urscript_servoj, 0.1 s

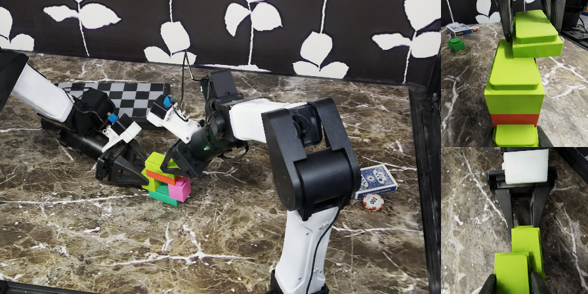R joints 32 87 54 -22 -32 -31, 272 -39 116, 15 70 -69, 95 -29 -9, 31. L joints -21 125 69 -21 74 77, 304 20 44, -28 -93 -25, -96 29 1, 31. Camera -565 -276 937, 73 12 -67, 16 -99 0
servoj([0.5536, 1.5167, 0.9384, -0.3833, -0.5600, -0.5358]) # right
rq_move(170) # right
servoj([-0.3578, 2.1841, 1.2013, -0.3739, 1.2912, 1.3387]) # left
rq_move(170) # left

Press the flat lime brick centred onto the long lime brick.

servoj([0.5778, 1.5451, 0.9583, -0.2517, -0.5270, -0.5211]) # right
rq_move(255) # right
servoj([-0.3598, 2.1850, 1.2009, -0.3742, 1.2831, 1.3386]) # left
rq_move(255) # left
